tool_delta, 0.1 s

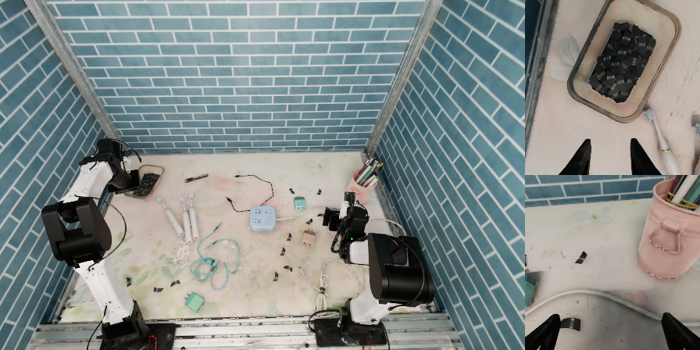R 287 819 518, 7 47 88, 100 1 -9, 92. L -480 767 586, -9 93 36, 96 -1 26, 36. Camera 881, 0 76 65, 100 0 0

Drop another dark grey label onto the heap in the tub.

R500500500500500500500 L407487471501477493499
